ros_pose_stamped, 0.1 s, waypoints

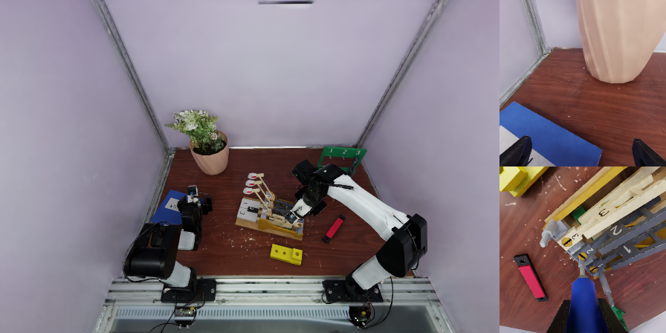R 257 -144 166, 10 2 -100, 78 63 9, 23. L 358 325 95, 94 19 -28, 17 -98 -8, 86. Camera -123 67 884, 64 1 -77, 0 -100 -1
right_pose: {position: {x: 0.2566, y: -0.1438, z: 0.1660}, orientation: {x: 0.432, y: 0.901, z: 0.030, w: 0.039}}
right_gripper: {position: 0.0228}
left_pose: {position: {x: 0.3583, y: 0.3255, z: 0.0950}, orientation: {x: -0.798, y: -0.043, z: -0.596, w: 0.085}}
left_gripper: {position: 0.0862}

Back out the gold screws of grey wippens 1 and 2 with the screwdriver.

right_pose: {position: {x: 0.2571, y: -0.1428, z: 0.1670}, orientation: {x: 0.562, y: 0.826, z: 0.031, w: 0.030}}
right_gripper: {position: 0.0126}
left_pose: {position: {x: 0.3583, y: 0.3255, z: 0.0951}, orientation: {x: -0.798, y: -0.043, z: -0.596, w: 0.084}}
